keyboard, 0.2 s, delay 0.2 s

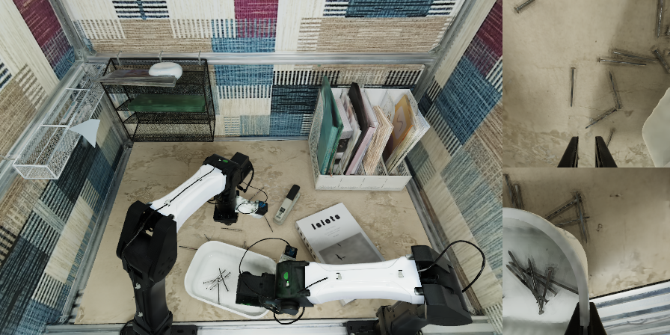R 61 787 203, -4 96 28, 94 13 -32, 5. L -70 777 413, -1 100 -2, -6 -2 -100, 16. Camera 886, 0 78 62, 100 0 0

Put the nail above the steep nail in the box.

R> x5 L> d1 f6 z2
